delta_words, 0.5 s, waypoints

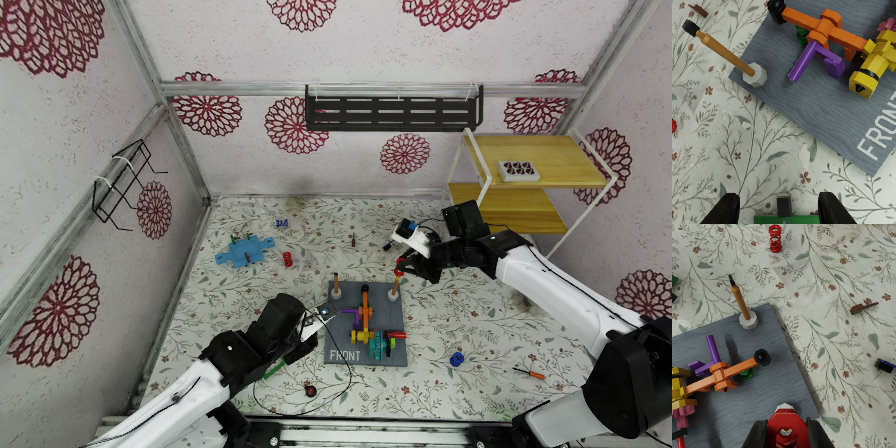R 157 636 415, -65 70 29, 42 1 91, 24. L -73 694 285, 35 75 56, 51 35 -79, 43. Camera 833, -1 76 65, 100 1 0

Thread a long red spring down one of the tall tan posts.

R right 1 down 6 tipaway 0 close 24 L right 0 tipaway 0 close 1
